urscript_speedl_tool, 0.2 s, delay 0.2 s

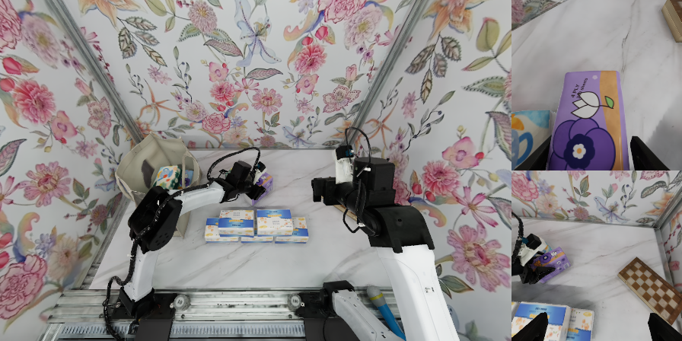R 217 457 332, -8 60 80, 100 0 9, 94. L 11 711 500, 55 66 51, 68 0 -73, 72. Camera 793, 0 77 64, 100 0 0

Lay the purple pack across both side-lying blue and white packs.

speedl(in_tool([0.000, 0.000, 0.000, 0.00, 0.00, 0.00]), a=5) # right
rq_move(1) # right
speedl(in_tool([-0.001, 0.001, 0.000, 0.03, -0.02, -0.02]), a=5) # left
rq_move(127) # left
